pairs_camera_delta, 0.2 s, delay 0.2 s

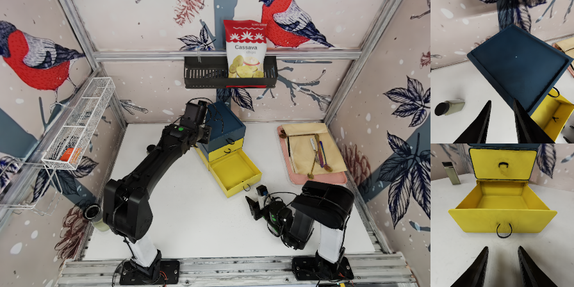R 158 225 911, -46 -42 78, 87 -38 31, 49. L -57 -50 854, 14 -12 98, 97 23 -10, 34. Camera 883, 1 -64 -77

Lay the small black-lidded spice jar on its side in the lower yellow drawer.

R: position x=+0 y=+0 z=+0 grip=+1 | L: position x=-47 y=-7 z=-15 rotation rx=+10.9 ry=-8.6 rz=-11.4 grip=+10
